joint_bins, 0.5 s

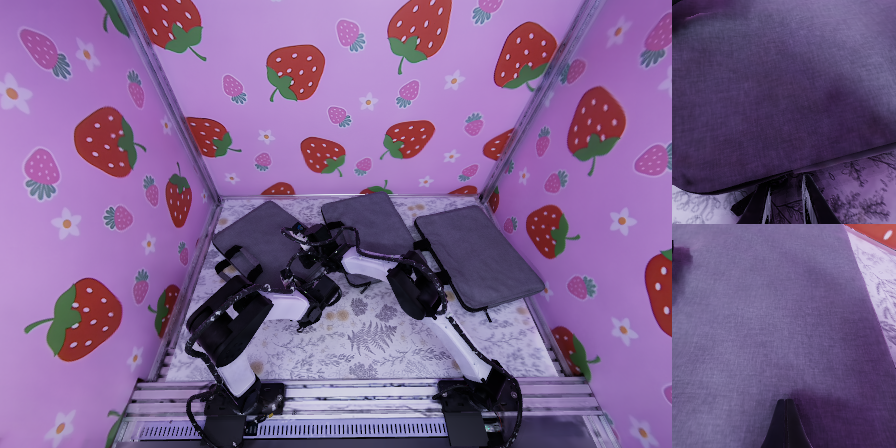R joints 48 145 111 -4 0 0, 449 185 46, 53 58 -61, 74 -67 0, 0. L joints -42 98 39 -17 -42 -69, 285 202 15, 57 39 -72, 55 -84 -1, 23. Camera -123 63 879, 64 0 -77, -1 -100 -1

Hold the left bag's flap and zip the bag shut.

128 128 126 130 126 128 0 122 116 123 115 127 122 80
